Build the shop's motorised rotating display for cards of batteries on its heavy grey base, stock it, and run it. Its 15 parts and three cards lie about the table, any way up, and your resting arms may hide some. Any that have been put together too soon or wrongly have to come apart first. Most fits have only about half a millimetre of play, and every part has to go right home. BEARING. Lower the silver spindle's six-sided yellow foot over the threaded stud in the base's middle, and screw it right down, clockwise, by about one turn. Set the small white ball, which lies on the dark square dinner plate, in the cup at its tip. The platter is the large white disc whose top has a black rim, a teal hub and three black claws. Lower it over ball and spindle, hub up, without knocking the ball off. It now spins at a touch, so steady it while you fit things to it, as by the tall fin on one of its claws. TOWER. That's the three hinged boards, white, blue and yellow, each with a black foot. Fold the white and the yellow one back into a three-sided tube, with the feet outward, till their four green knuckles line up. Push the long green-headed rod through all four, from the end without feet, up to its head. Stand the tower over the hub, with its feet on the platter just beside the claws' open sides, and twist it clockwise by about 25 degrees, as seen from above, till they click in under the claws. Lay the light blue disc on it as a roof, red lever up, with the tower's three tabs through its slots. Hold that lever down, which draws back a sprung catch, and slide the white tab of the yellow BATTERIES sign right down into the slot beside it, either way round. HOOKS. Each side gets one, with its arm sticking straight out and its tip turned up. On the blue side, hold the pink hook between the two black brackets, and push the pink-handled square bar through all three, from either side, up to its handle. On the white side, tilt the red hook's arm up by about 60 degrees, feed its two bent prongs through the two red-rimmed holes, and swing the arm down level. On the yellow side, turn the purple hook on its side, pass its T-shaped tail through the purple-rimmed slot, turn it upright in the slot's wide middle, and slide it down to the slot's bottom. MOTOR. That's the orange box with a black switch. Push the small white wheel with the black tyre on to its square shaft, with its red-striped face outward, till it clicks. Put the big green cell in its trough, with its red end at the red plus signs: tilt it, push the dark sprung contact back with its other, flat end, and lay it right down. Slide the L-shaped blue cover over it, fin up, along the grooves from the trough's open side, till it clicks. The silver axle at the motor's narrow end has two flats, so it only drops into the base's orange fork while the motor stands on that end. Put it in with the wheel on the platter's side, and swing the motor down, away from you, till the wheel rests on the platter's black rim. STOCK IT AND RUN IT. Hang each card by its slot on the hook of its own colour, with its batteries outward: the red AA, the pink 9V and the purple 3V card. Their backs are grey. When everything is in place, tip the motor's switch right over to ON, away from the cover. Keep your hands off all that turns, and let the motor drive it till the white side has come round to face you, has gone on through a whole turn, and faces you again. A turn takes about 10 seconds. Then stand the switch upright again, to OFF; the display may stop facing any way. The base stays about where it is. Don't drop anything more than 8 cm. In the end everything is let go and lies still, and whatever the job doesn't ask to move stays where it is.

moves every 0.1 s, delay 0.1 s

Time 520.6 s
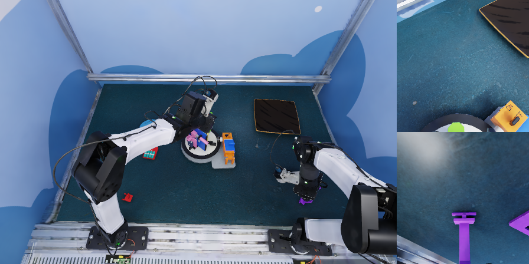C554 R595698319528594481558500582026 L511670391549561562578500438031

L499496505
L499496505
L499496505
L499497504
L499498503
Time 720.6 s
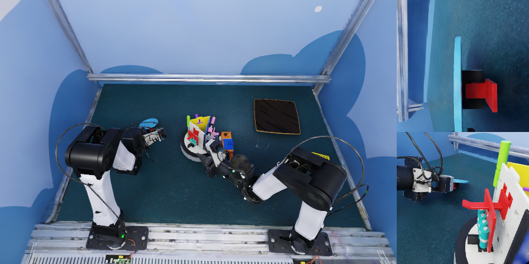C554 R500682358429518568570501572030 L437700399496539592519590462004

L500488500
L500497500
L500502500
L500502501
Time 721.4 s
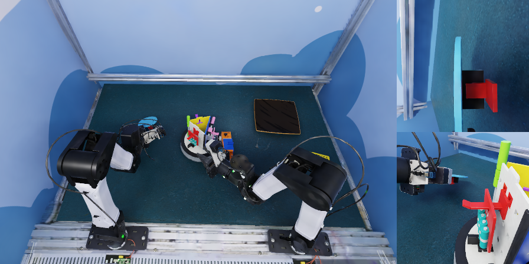C554 R500682358429518568570501572030 L437696398496541591519590460004

L500497503
L500497503
L500498502
hold
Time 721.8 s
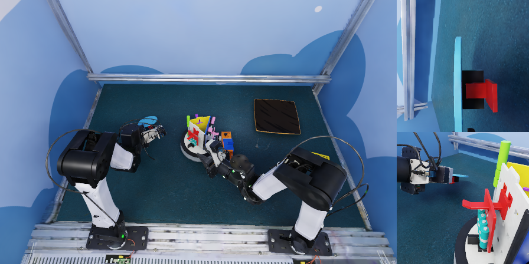C554 R500682358429518568570501572030 L437696399496540591519590461004

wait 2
R501495501499501499500 L503495496498500497500
R502489502498501498500 L507489492496500494500
R504472505494502496500 L512474479490499485500
R505456507492503493500 L514465468484497477500
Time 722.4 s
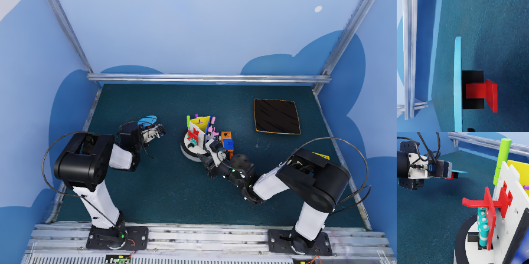C554 R500681358430520568570501572030 L437692398496542591521589460004

R508445512486505488500 L520461456476497468500
R513451513480507482500 L523467449468497463500
R521473514470510473500 L527483443460498459500
R529494513463511466500 L529496439455498457500
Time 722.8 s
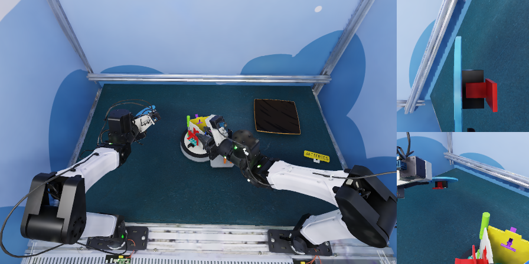C554 R500652364432523570572502569030 L441668390507549587545576454004

R533519510459512463500 L534508443452498456500
R537530507459512463500 L536509448452498456500
R534543500465510468500 L541507456454497455500
R531549492471508474500 L543506463456497454500
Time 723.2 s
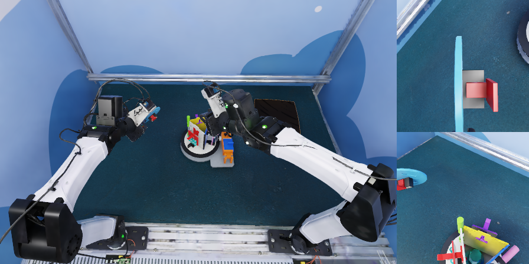C554 R504644372448556565579503561030 L449660379530569566567534434004

R525541487480505482500 L545505467457497454500
R517523491488504489500 L545499470458497454500
R511509495494503494500 L547493473460497454500
R507502499497503497500 L548488476461497453500
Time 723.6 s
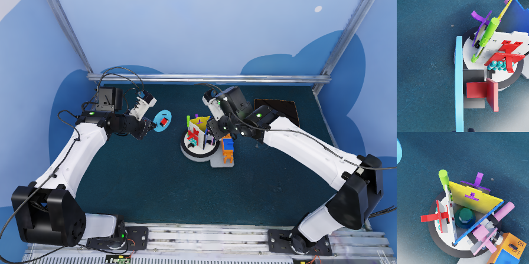C554 R509655369461575553582501558030 L460659372557571541572480434004

R505500501499503498500 L549491483462497453500
R504500502499503498500 L550493490463498454500
R503500502 L550501501465498455500
R502501502 L551508507466499457500
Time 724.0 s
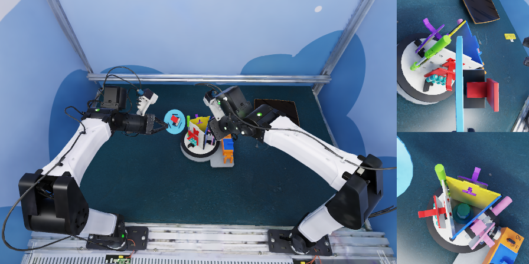C554 R510655369463577553583501556030 L472657368581553524558433453004

R501502501 L548510514470499460500
L544506519474499462500
L538501520480499466500
L533497519484499470500
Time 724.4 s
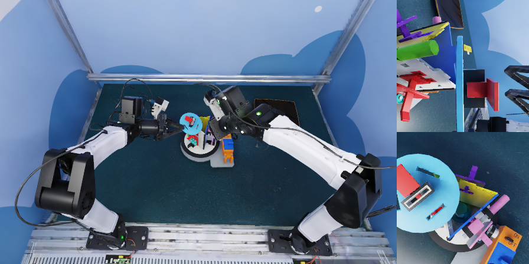C554 R511655369465577553583500555030 L486665372594529515531407483004

L527494515488500475500
L523494511491501478500
L515493505494501484500
L511494501496502488500
